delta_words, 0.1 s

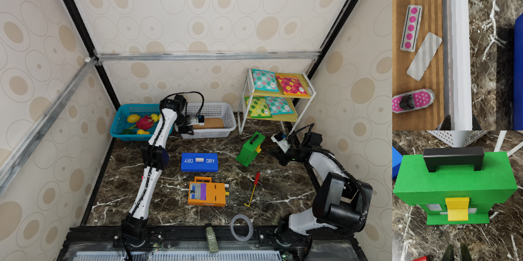R 372 735 471, -56 62 54, 70 0 72, 8. L -21 762 617, 48 88 5, 2 4 -100, 16. Camera 875, 0 77 64, 100 0 0

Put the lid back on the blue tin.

R tipaway 0 close 1 L right 1 down 4 near 13 tipnear 4 close 15
